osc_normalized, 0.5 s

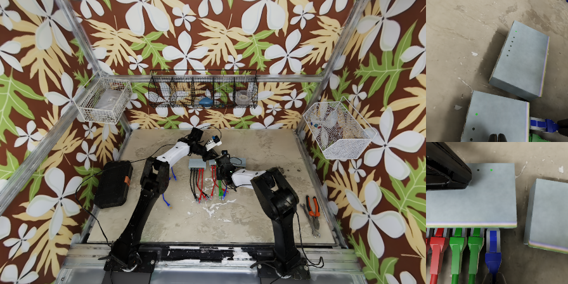R 433 -77 27, 64 9 -77, 13 -99 -1, 6. L 511 -38 46, 5 -80 -59, -93 -25 26, 0. Camera -97 -48 886, 65 4 -76, 4 -100 -2

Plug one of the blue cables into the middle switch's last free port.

[0.007, 0.005, 0.003, 0.006, -0.008, 0.000, 1.00, 0.000, 0.000, 0.000, 0.000, 0.000, 0.000, 1.00]
